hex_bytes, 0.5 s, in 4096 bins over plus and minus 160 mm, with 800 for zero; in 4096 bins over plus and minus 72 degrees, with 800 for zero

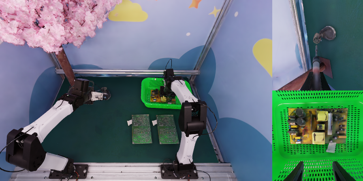R 220 756 579, 4 94 34, 100 -1 -9, 54. L -264 676 530, 7 67 73, -7 74 -67, 13. Camera 879, 1 77 63, 100 -1 0

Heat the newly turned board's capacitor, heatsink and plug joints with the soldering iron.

7F480692980C81A80D6A380B7FB89E8017FD7FEFFF
